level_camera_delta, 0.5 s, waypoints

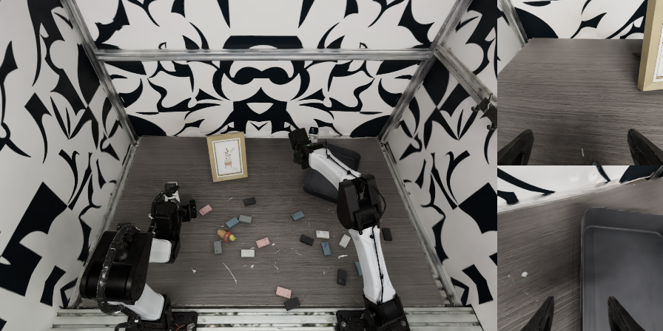R 266 837 702, 40 71 58, 90 -18 -40, 49. L -246 824 493, -11 37 92, 99 4 10, 90. Camera 900, 1 79 62, 100 -1 0

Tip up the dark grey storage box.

R487494498499459499499
